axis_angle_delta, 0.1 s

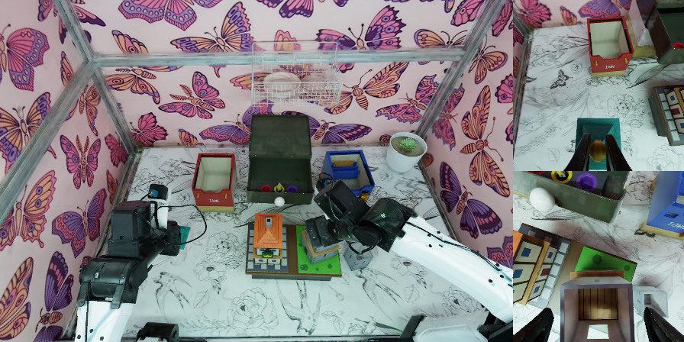R 254 -100 219, 48 15 -86, 30 -95 0, 85. L 233 281 274, 74 -9 -66, -13 -99 -1, 13. Camera -123 71 906, 64 0 -77, -1 -100 -1

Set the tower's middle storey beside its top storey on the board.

right position: 0.0 0.0 0.0; rotation: -0.12 -0.50 0.86 0.2; gripper: 8.2
left position: 0.0 0.0 0.0; gripper: 0.7
